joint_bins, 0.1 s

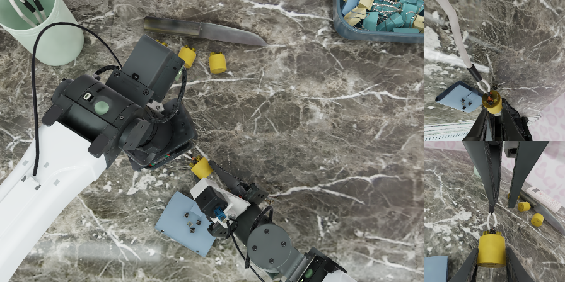R joints 52 98 25 53 12 -11, 278 -5 90, 73 60 -34, 68 -69 24, 31. L joints -32 113 98 -64 20 -60, 320 34 132, -4 -38 -92, 44 -84 32, 18. Camera 225 4 768, 16 -2 -99, -1 -100 2

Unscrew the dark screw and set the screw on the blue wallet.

128 128 128 128 128 128 0 128 128 127 129 128 128 46
